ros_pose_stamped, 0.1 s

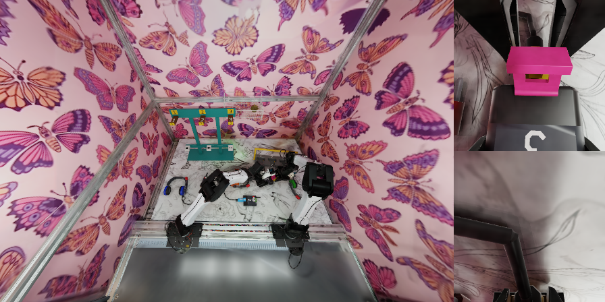R 324 -292 18, -6 40 -92, -99 -16 0, 27. L 313 -220 19, 13 -72 -68, -99 -17 0, 65. Camera -107 35 872, 63 3 -78, 2 -100 -2
right_pose: {position: {x: 0.3242, y: -0.2920, z: 0.0180}, orientation: {x: -0.744, y: 0.636, z: 0.155, w: 0.134}}
right_gripper: {position: 0.0272}
left_pose: {position: {x: 0.3134, y: -0.2200, z: 0.0193}, orientation: {x: 0.701, y: -0.592, z: 0.305, w: 0.255}}
left_gripper: {position: 0.0645}

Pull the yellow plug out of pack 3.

right_pose: {position: {x: 0.3354, y: -0.3161, z: 0.0153}, orientation: {x: -0.749, y: 0.645, z: 0.108, w: 0.112}}
right_gripper: {position: 0.0070}
left_pose: {position: {x: 0.3099, y: -0.2014, z: -0.0038}, orientation: {x: 0.724, y: -0.591, z: 0.266, w: 0.236}}
left_gripper: {position: 0.0501}
